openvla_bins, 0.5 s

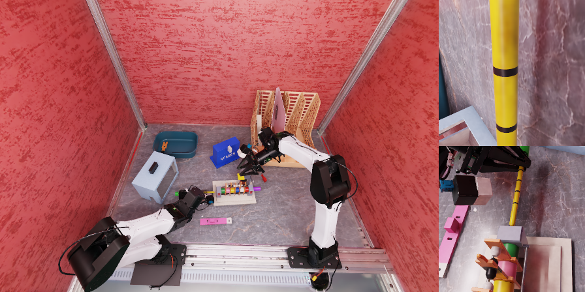R 96 110 833, -82 54 21, -21 -62 76, 32. L -144 221 873, -8 -19 98, 1 98 19, 8. Camera 872, 2 -63 -77

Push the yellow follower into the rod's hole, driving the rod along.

128 128 128 128 128 128 89 128 127 128 128 128 128 0
